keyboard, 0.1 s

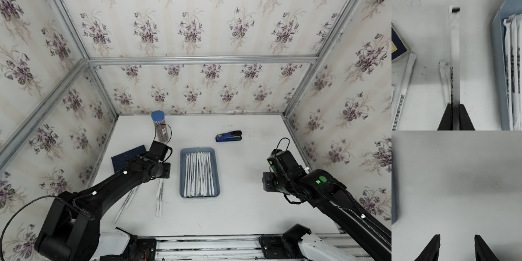R 292 623 268, 3 89 46, 100 0 -7, 40. L -158 711 353, 4 92 40, 100 -1 -6, 7. Camera 789, 0 76 65, 100 0 0

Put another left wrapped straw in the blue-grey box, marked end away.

L> d25 f4 w3 q1 x2
